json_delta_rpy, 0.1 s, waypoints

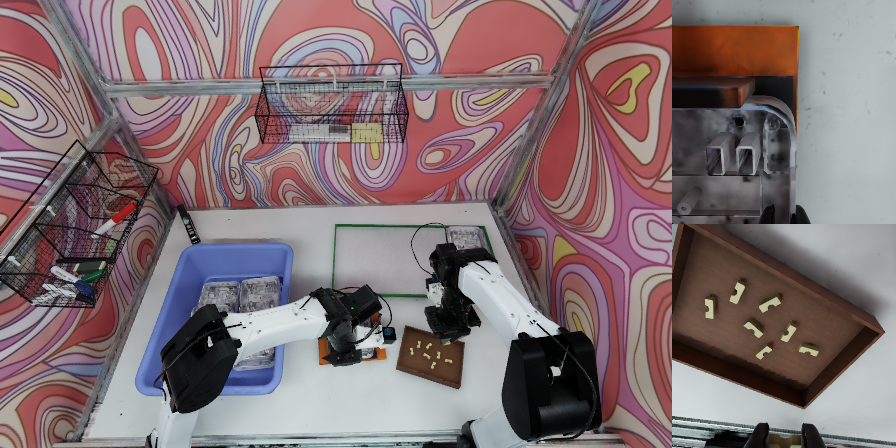R 224 -279 107, -16 -3 -99, 16 -99 0, 16. L 218 -61 42, 2 -18 -98, -100 -7 -1, 10. Camera -100 -44 873, 66 1 -75, -1 -100 -3

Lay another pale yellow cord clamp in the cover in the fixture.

{"right": {"position": {"x": 0.1, "y": -0.2, "z": -0.3}, "rotation": {"roll": -0.2, "pitch": 0.2, "yaw": 0.8}, "grip": 0.12}, "left": {"position": {"x": -4.5, "y": -0.3, "z": -11.9}, "rotation": {"roll": 1.2, "pitch": 1.5, "yaw": -1.0}, "grip": 0.41}}
